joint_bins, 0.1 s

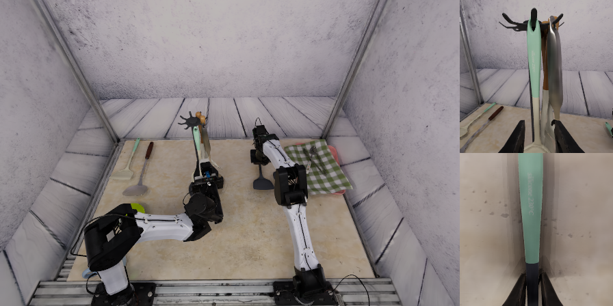R joints 11 150 135 -57 4 9, 573 -209 19, 35 -3 -94, 0 -100 3, 11. L joints -60 103 55 72 -72 25, 338 35 291, 96 23 16, 23 -97 -2, 29. Camera -148 -54 891, 67 0 -74, -1 -100 0

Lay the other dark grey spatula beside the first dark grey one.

128 128 127 129 128 128 17 128 128 128 128 128 128 79
